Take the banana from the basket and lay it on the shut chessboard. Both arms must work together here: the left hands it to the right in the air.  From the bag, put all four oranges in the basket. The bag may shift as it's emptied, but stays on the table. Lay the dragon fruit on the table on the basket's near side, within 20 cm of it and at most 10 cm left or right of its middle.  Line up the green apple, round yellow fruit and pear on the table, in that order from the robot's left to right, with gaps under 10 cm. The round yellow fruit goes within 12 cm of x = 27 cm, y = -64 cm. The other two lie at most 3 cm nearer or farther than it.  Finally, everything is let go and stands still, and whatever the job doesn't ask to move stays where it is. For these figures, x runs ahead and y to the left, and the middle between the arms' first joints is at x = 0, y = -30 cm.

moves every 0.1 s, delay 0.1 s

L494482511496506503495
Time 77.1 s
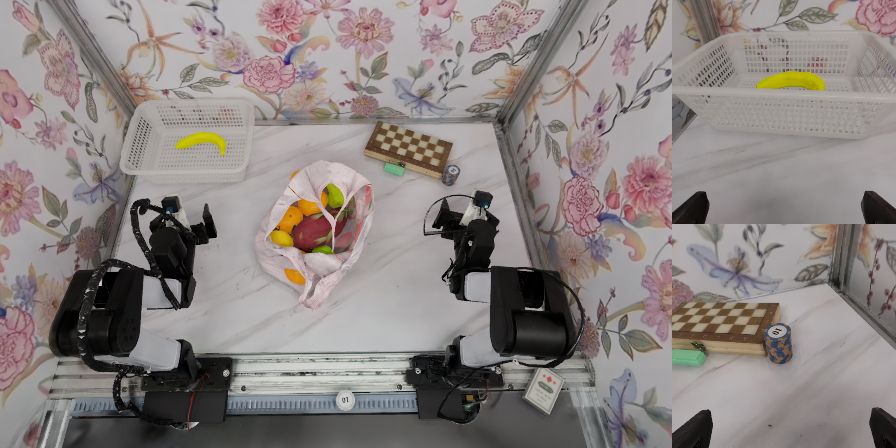C563 R577709376517529594597511479094 L403708375483524596598505516095

L488465522493512506495
L483446533491517509492
L485441536489520510492
L493465530483522510492
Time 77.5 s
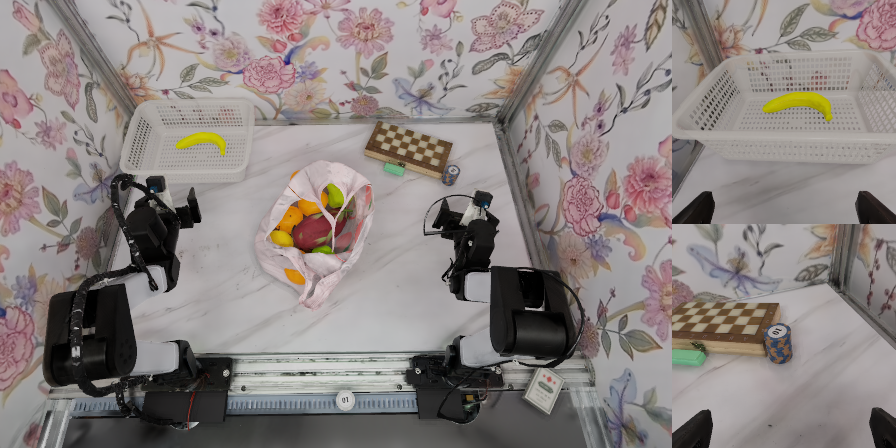C563 R577709376517529594597511479094 L396690385489524596599513508084

L497486524480523509492
L497502521480521508492
L496511522481520507492
L496514523484518507492
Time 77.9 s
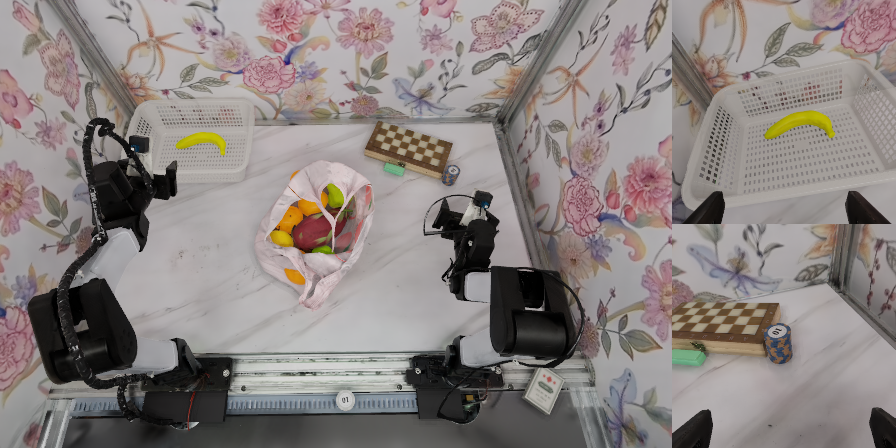C563 R577709376517529594597511479094 L392684395503538592597521488073

L495512524487517507492
L494513524490516507492
L493515524492515506495
L493517523493513506500
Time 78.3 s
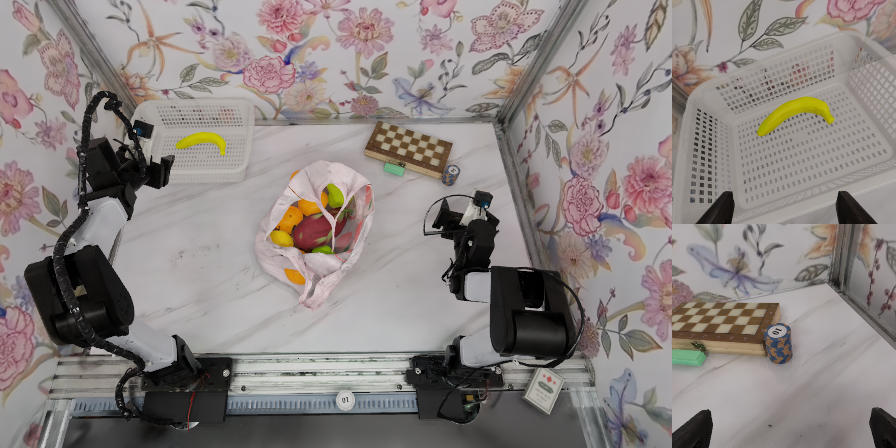C563 R577709376517529594597511479094 L389689404513550586593524472062

L493519523494513505500
L493518523495512505500
L492517523496512505500
L492515521496511505500
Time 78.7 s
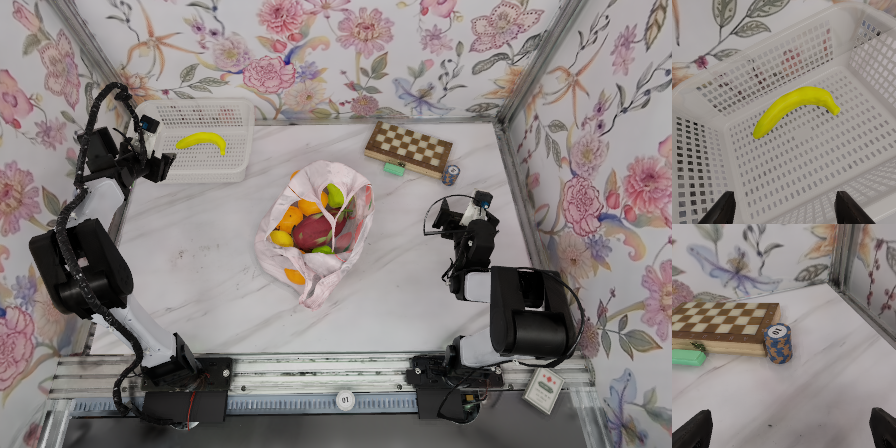C563 R577709376517529594597511479094 L387696411519556580589526461062

L493513519497510504500
L494510515497509503500
L497506509498507502500
L497505507498506501500
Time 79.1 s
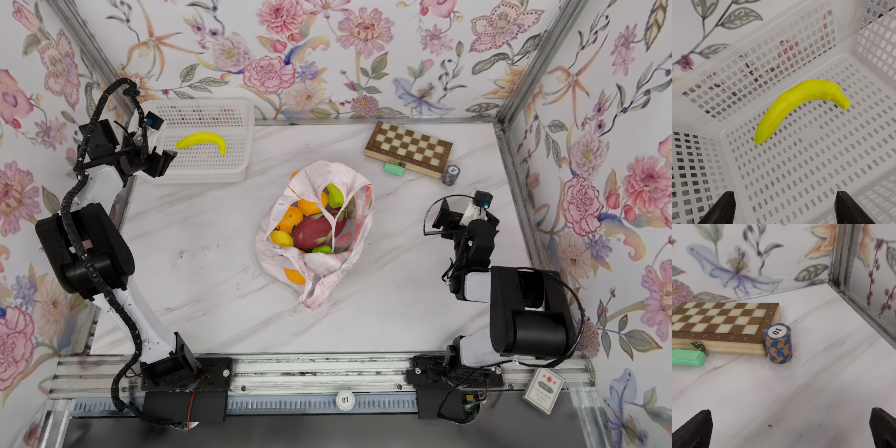C563 R577709376517529594597511479094 L385701417522560577584528454062

L497504507499505501500
L496504509499505501500
L496505508499505500500
L496505507499504500500
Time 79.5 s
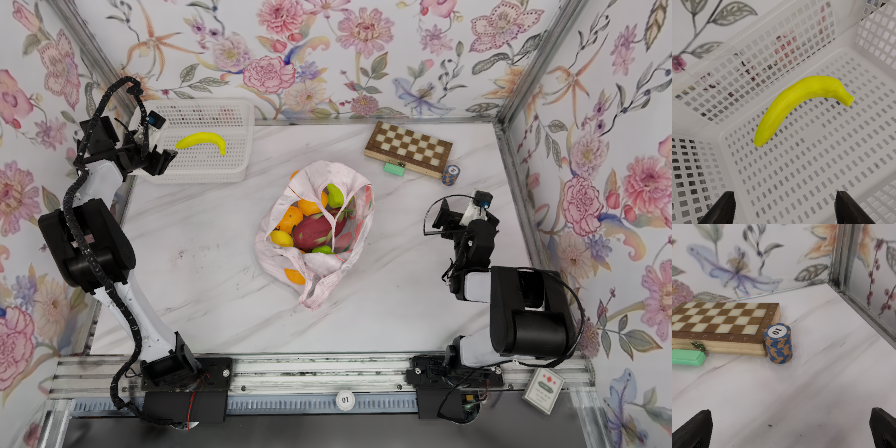C563 R577709376517529594597511479094 L384703418523562575583528451062

L496504507499504500500
L497503507499504500500
L497501506500504500500
L498500503500503499500
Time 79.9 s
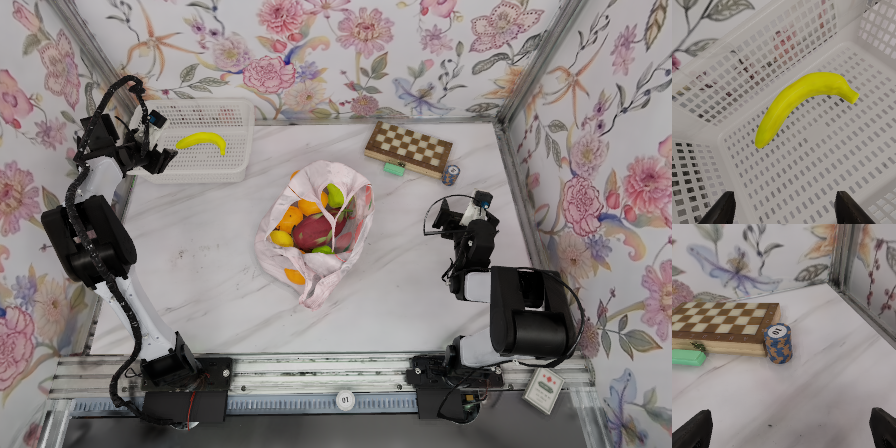C563 R577709376517529594597511479094 L383704420524563573581528449062

hold
L499499502
L498498502
L498498502
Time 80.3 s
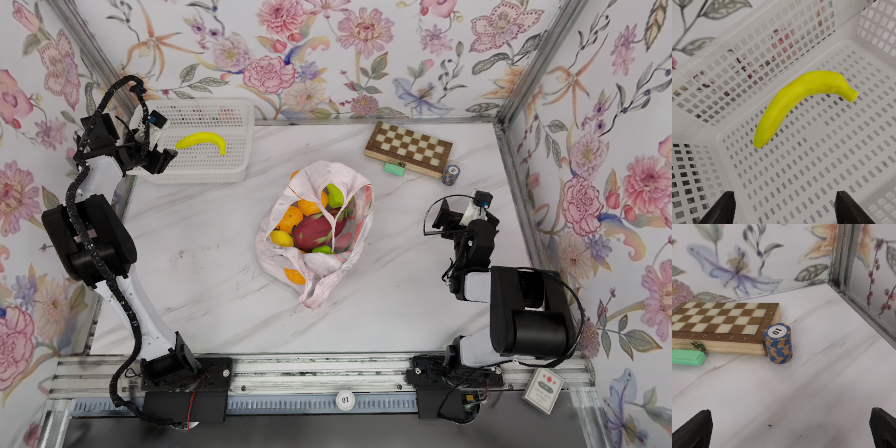C563 R577709376517529594597511479094 L383705420525564573581528448062

L498499502
hold
hold
hold
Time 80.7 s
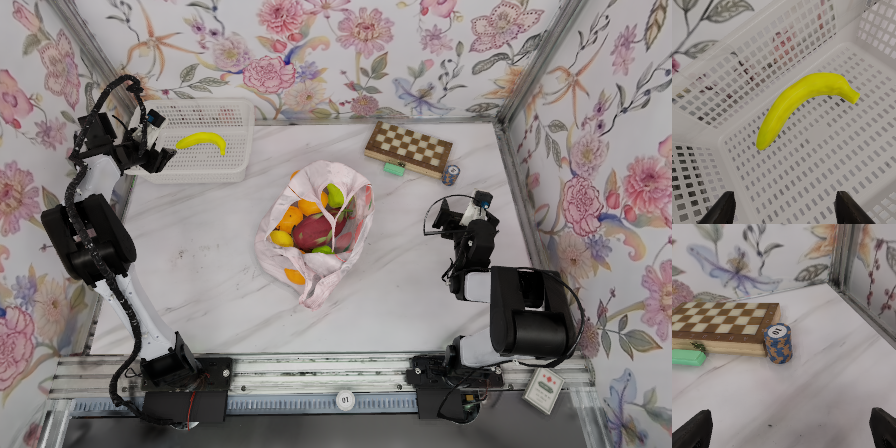C563 R577709376517529594597511479094 L383704421527563573580527447062

hold
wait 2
L499499511503506504500
L498499521507512508500
L498500529509517511500
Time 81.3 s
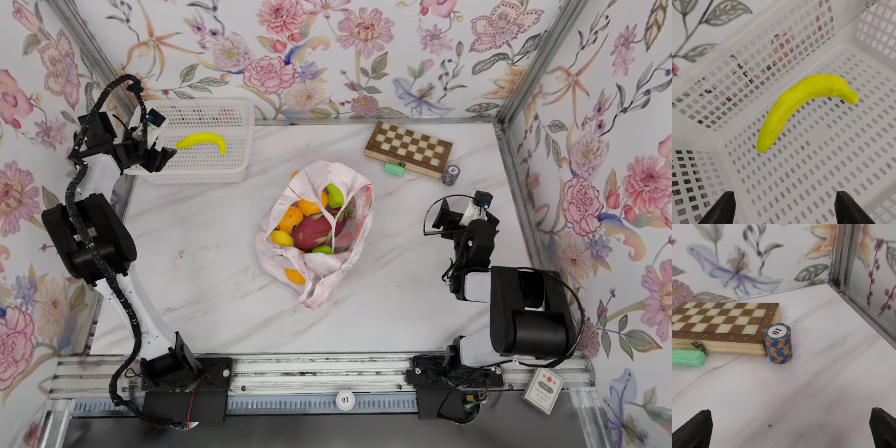C563 R577709376517529594597511479094 L382703424528561574577531444062

L500504529509520512500
L503512526508518510500
L505519523506516509500
L509528517503511505500
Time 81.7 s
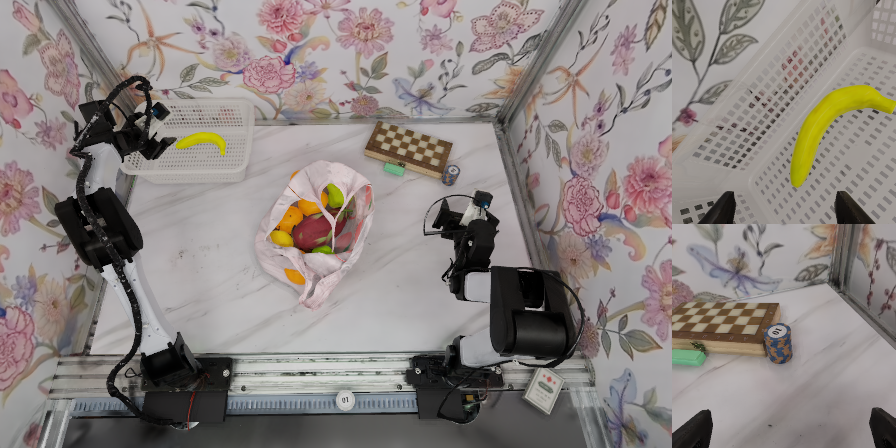C563 R577709376517529594597511479094 L381706435534557575562546436062

L511532515501508503500
L513534513500505501500
L513531515501503501500
L515527516502502501500
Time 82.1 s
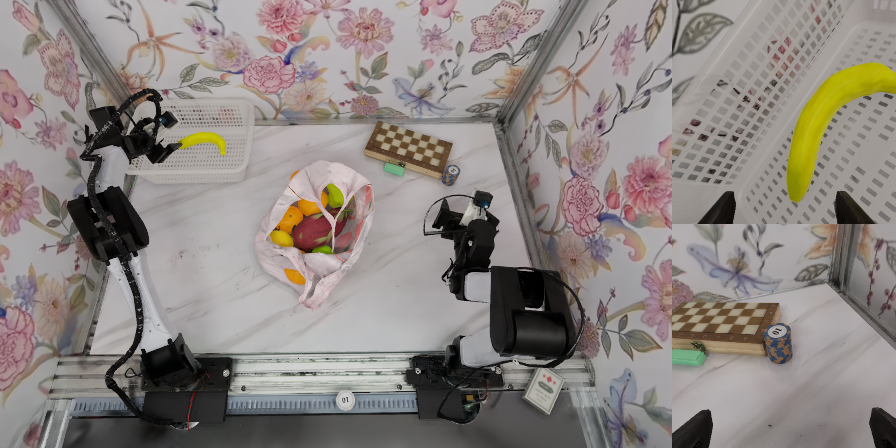C563 R577709376517529594597511479094 L381718438537559572558545433062

L515521517503502501500
L512516516503501501500
L509511515503500501500
L507508513503499501500
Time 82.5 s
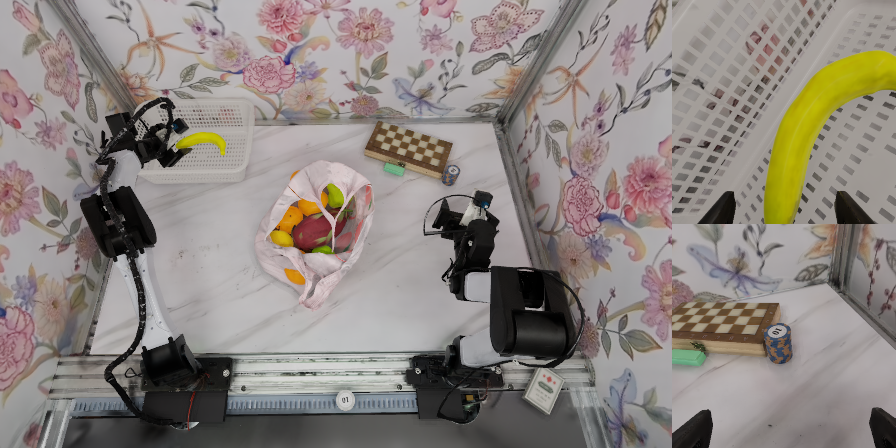C563 R577709376517529594597511479094 L385725441539559571557546431062

L507507512
L507506511
L506504509
L506504509
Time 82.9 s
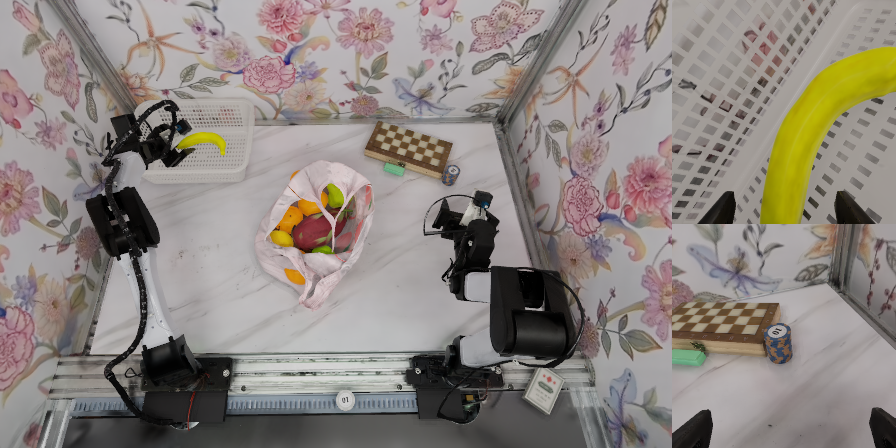C563 R577709376517529594597511479094 L386727444539557572556547432062

L506505510
L506506512
L507507509
L506506506
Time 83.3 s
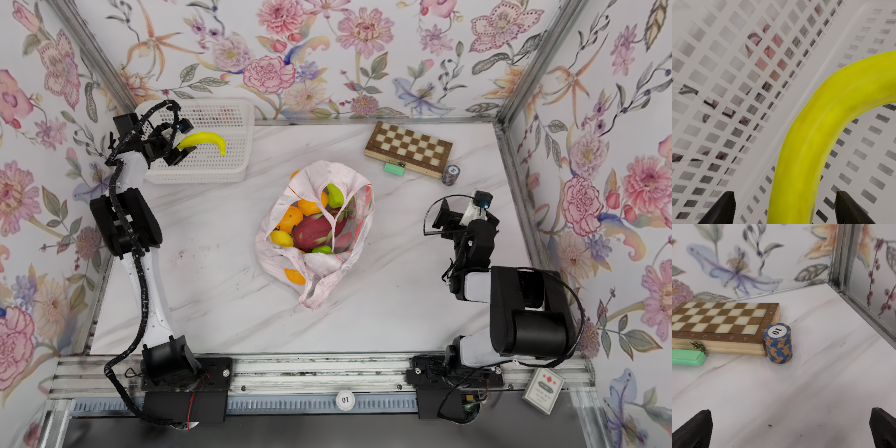C563 R577709376517529594597511479094 L386728446539556573556549433062

L505505503
L504504503499498500495
L504504502498498500495
L504504502498498500492
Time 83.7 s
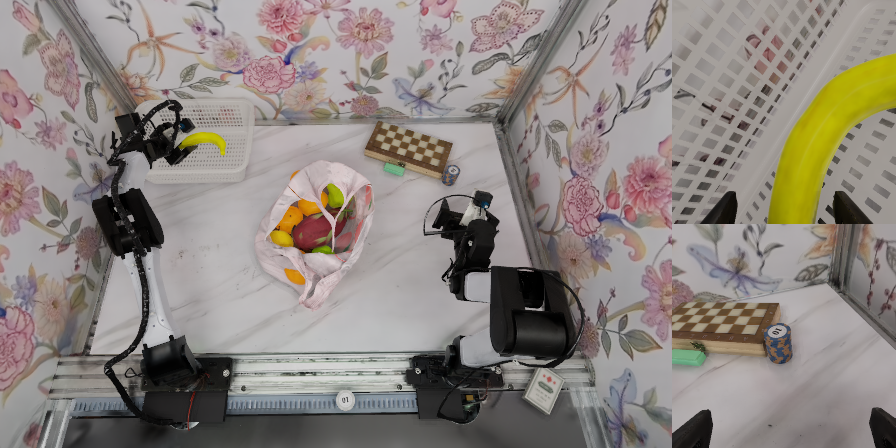C563 R577709376517529594597511479094 L386728446538556573556549433058

L504504502499499500492
L503504500499499500492
L501503500499499500492
L499502499499500500492
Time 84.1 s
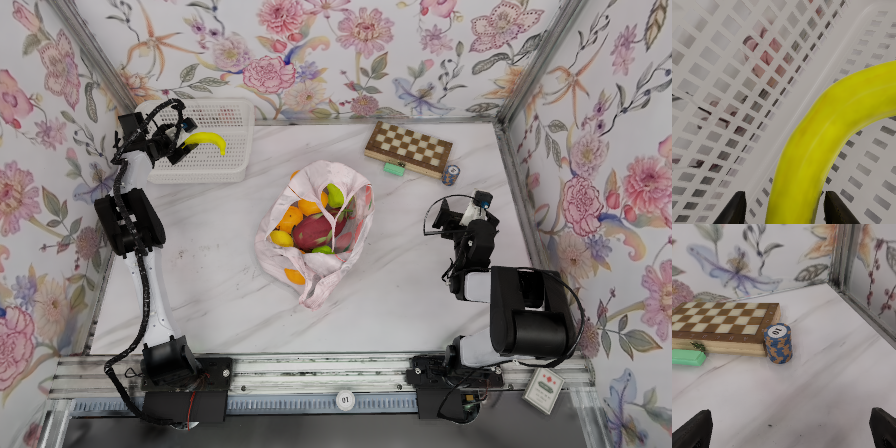C563 R577709376517529594597511479094 L388729447538557573557548433046

L499502499500500500492
L499501499500500500492
L499501499500500500492
L500501499500500500492
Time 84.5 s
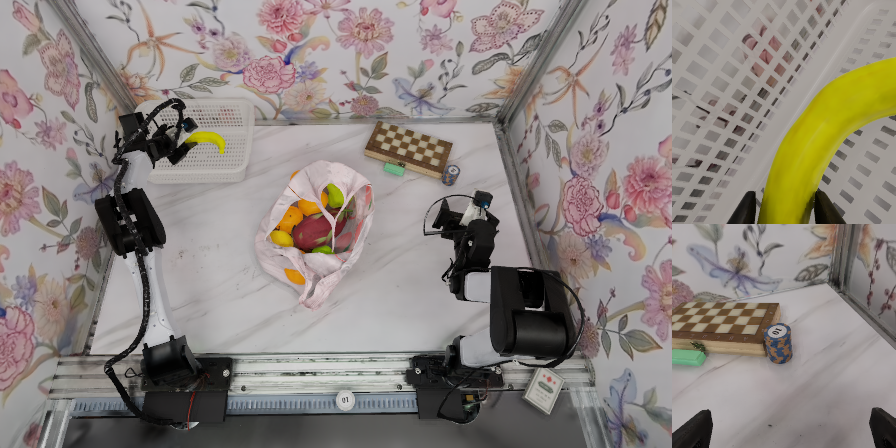C563 R577709376517529594597511479094 L388729447537557573557548433034

L499501499500500500492
L500501499500500500492
L500500500500500500492
L500500500500500500492
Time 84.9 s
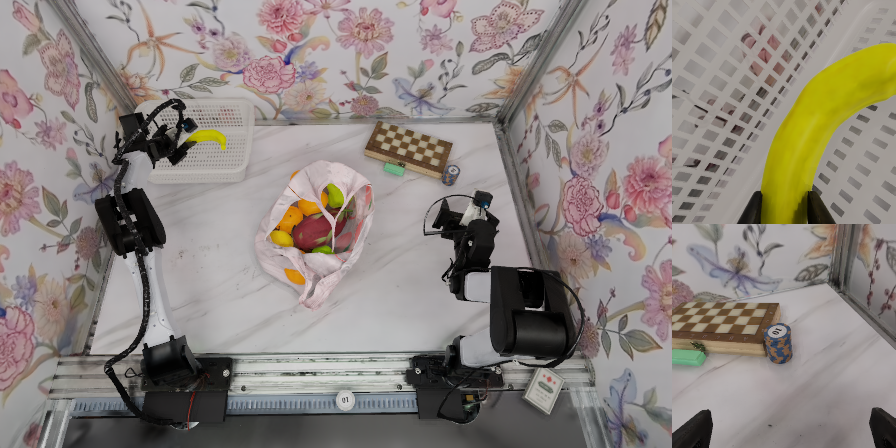C563 R577709376517529594597511479094 L388729447537557573557548433028

L500499499500500500492
L500499499500500500492
L500500499499500500492
L500500499499500500495
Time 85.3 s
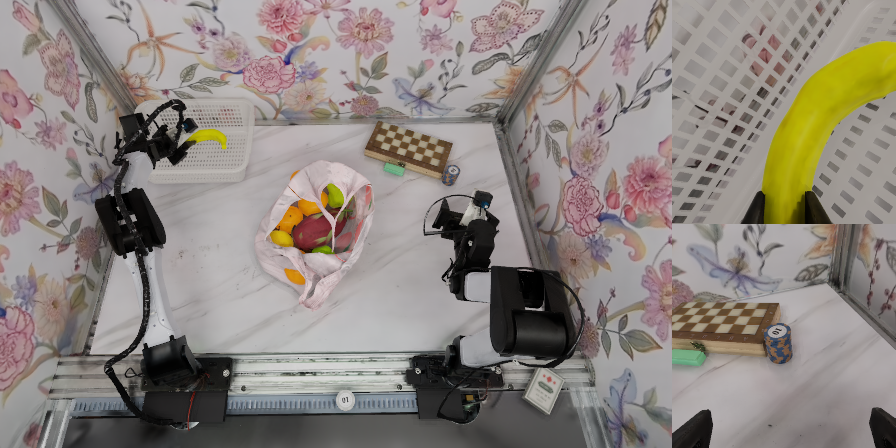C563 R577709376517529594597511479094 L388729447537557573557549434025

L500500499499500500506
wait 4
L498486492
L496473486
L495460481
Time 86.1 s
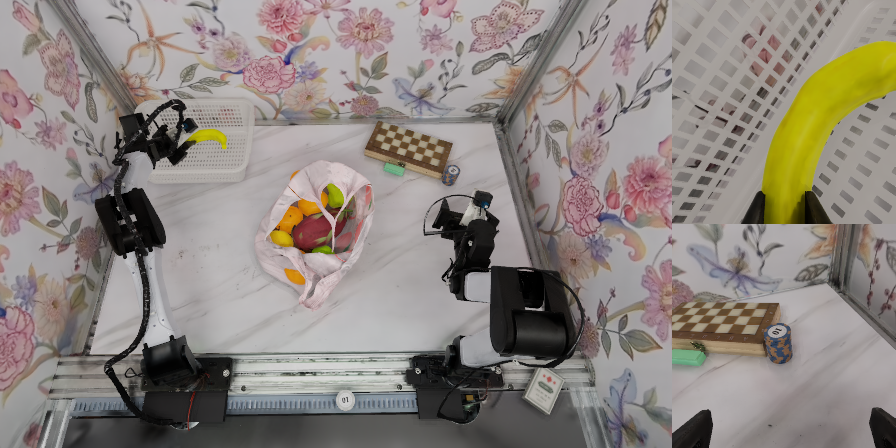C563 R577709376517529594597511479094 L388729446538558572557547433025

L495460486
L500450490504502501500
L506444491506503501500
L514439489506505501500
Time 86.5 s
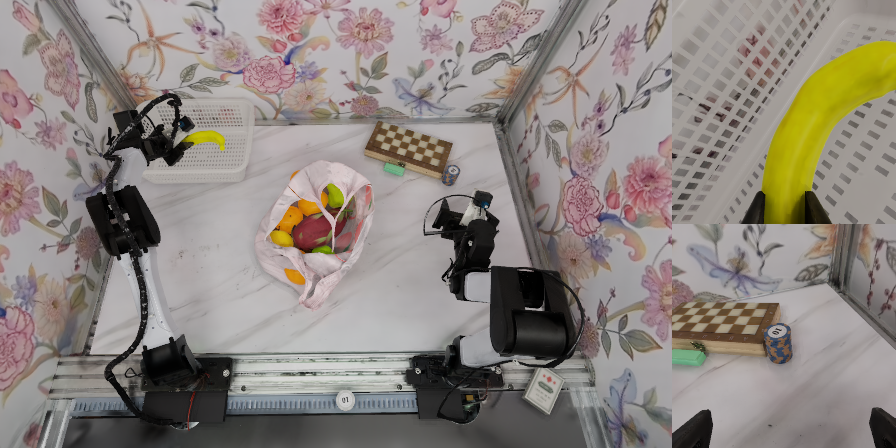C563 R577709376517529594597511479094 L389723440538562569557542430025

L512445494507504501500
L517443495508505501500
L524445494507506501500
L532445491506508500500
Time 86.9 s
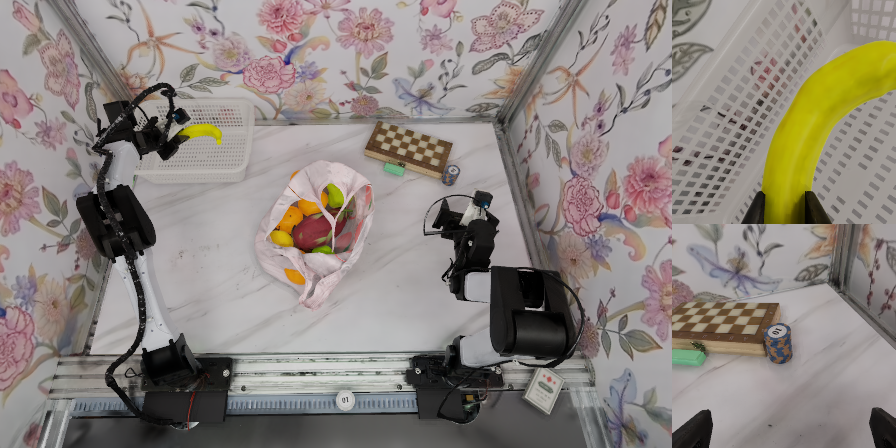C563 R577709376517529594597511479094 L390713438539561569557543430025

L528451494507507501500
L528448493507507500500
L526446492507507500500
L528443490507507500500
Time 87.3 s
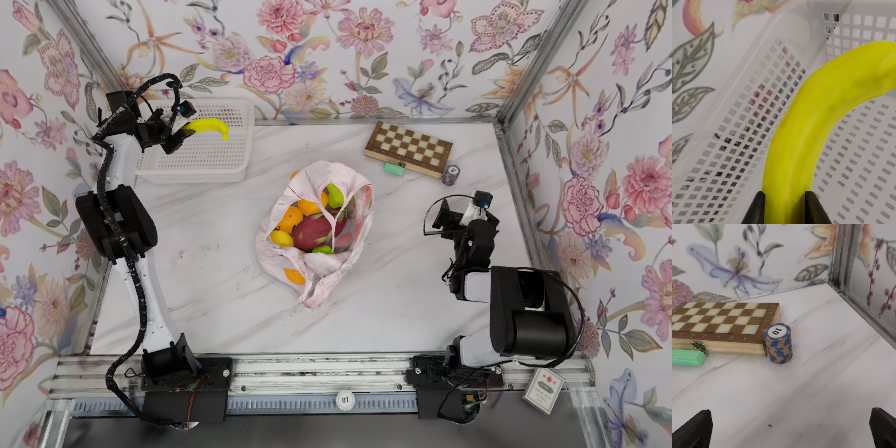C563 R577709376517529594597511479094 L398704436542561567553543427025

L524447493508506500500
L527441493509506500500
L529438492509506500500
L531437490509506500500
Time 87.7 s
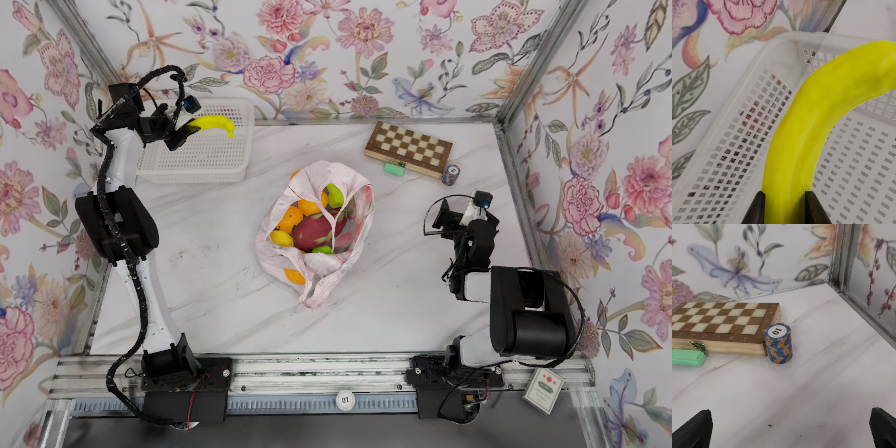C563 R577709376517529594597511479094 L405697432545563564550542424025

L534435488510506500500
L535435486510506500500
R494486500498494499495 L532441486509504500500
R487473500496489498495 L528452486507503499500
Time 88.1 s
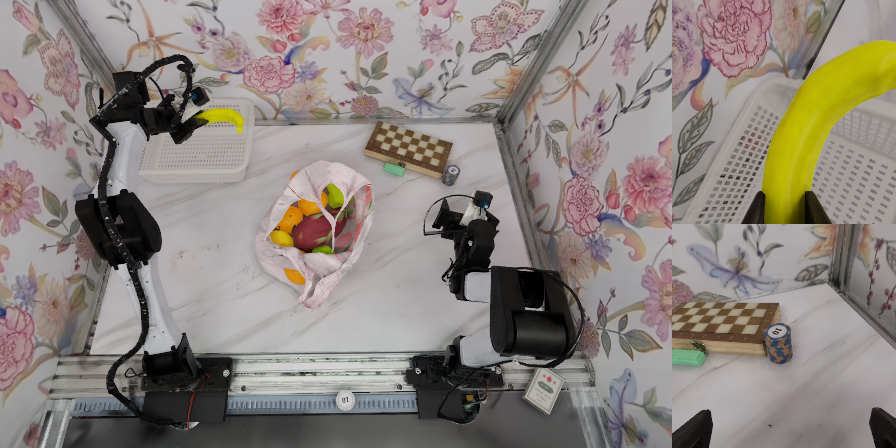C563 R577709375516531594597510480092 L415684429548560564545545423025

R484463501496486498492 L522464488506501499500
R481458503495484497492 L519472488505500499500
R479468500490482497492 L519473488505500500500
R479479496488482497492 L519470491507500500500
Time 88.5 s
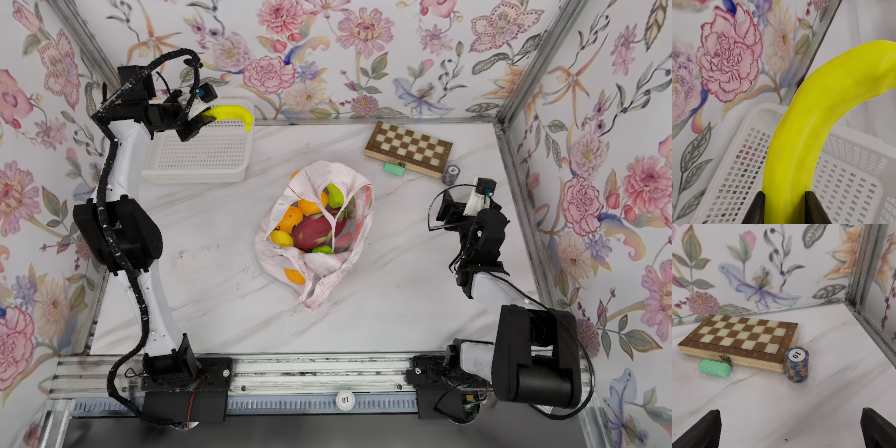C563 R572693377505529595599508493081 L422681424549561561545543421025

R478477495488481498492 L521465491508500500500
R477475494488481498492 L522465490509500500500
R478473495489482498492 L520465491509500500500
R476469493490481497492 L520467491509499500500
